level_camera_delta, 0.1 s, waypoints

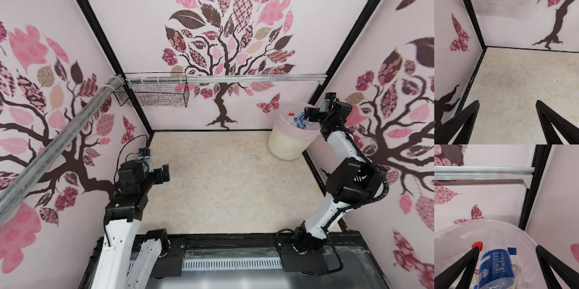R 534 470 640, 12 21 97, 99 -2 -12, 88. L -272 539 318, -9 54 84, 100 0 10, 89. Camera 799, 0 77 64, 100 0 0

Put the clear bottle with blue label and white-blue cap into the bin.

R467483430489504504502 L500500500500500500501
